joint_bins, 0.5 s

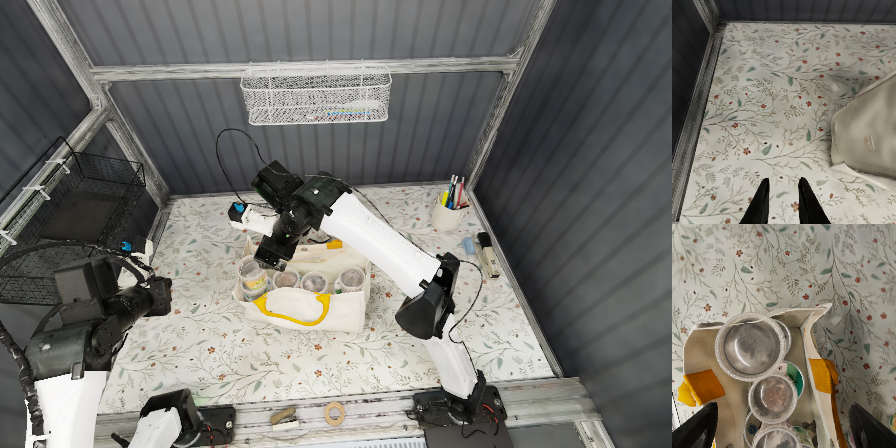R joints 50 122 138 -76 -8 -20, 296 99 269, 21 48 -85, 95 -30 6, 85. L joints 9 42 56 -56 7 6, 225 322 262, 75 0 -66, 0 -100 0, 21. Camera -115 -22 825, 64 -4 -76, -7 -100 -1

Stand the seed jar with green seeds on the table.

133 130 130 128 129 123 236 128 128 128 128 128 128 59
